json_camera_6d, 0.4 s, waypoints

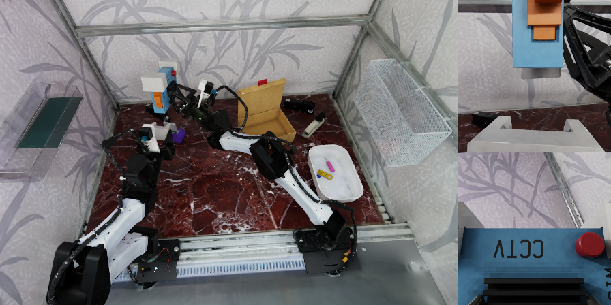R -189 -215 823, -70 -61 -37, 11 -60 79, 64. L -235 -67 806, 5 -85 52, 100 4 -4, 67. Camera 872, -2 -57 -82
{"right": {"position": [-0.189, -0.215, 0.823], "rotation": [0.710, -0.508, -0.487, 0.110, -0.604, 0.789], "gripper": 0.064}, "left": {"position": [-0.235, -0.067, 0.806], "rotation": [-0.011, -0.521, -0.854, 0.998, 0.041, -0.038], "gripper": 0.067}}

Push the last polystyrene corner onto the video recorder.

{"right": {"position": [-0.189, -0.215, 0.823], "rotation": [0.710, -0.508, -0.487, 0.110, -0.604, 0.789], "gripper": 0.022}, "left": {"position": [-0.235, -0.084, 0.777], "rotation": [-0.031, -0.438, -0.898, 0.998, 0.032, -0.050], "gripper": 0.025}}
